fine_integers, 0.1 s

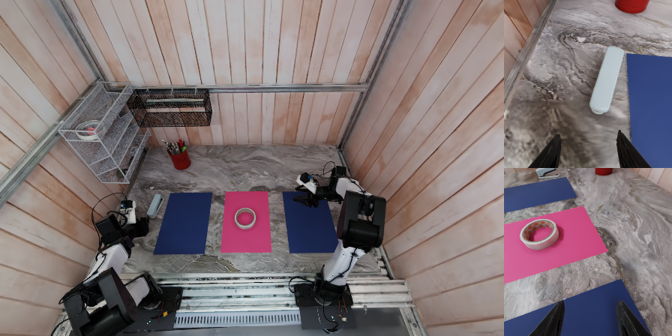R 363 -254 104, 29 81 -51, 94 -35 -1, 53. L 275 410 71, 78 8 -62, 12 -99 1, 53. Camera -135 -60 890, 64 0 -77, -2 -100 -1
36309,-25364,10437,-19119,-13215,-10746,5298,27535,40986,7077,-27839,-1715,-13578,5344

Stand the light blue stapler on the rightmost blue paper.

36303,-25357,10440,-19097,-13197,-10758,5376,28383,39444,7902,-28311,789,-14269,5367
